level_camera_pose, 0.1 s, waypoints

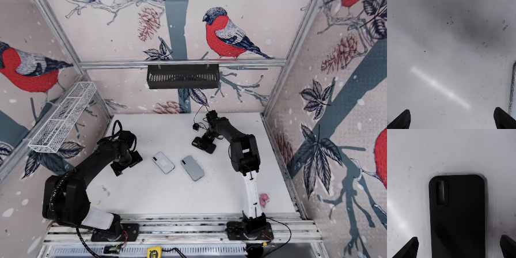R 58 837 602, -33 92 19, 51 0 86, 92. L -341 780 403, -11 98 14, 77 0 64, 92. Camera 883, -1 76 64, 100 1 0
R514709401467592519551500586092 L415695351489598514577500564092

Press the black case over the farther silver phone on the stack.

R515709401468592520552500586093 L411694349490598515581499559093
